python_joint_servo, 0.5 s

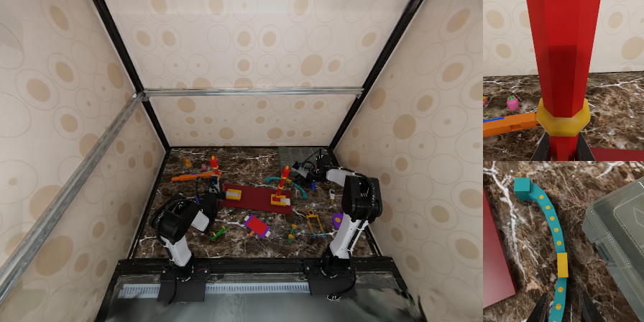R joints -5 112 70 -25 -34 -58, 433 -257 63, 39 52 -76, 84 -53 6, 25. L joints -26 100 20 75 -21 -2, 382 177 133, 99 -11 -10, -11 -99 0, 18. Camera -126 71 897, 65 -2 -76, -2 -100 0
right.servo_j([-0.082, 1.952, 1.227, -0.441, -0.587, -1.014])
right.gripper.move(0.025)
left.servo_j([-0.448, 1.742, 0.342, 1.306, -0.359, -0.037])
left.gripper.move(0.018)

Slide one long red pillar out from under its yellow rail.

right.gripper.move(0.026)
left.servo_j([-0.446, 1.761, 0.338, 1.231, -0.349, -0.034])
left.gripper.move(0.005)
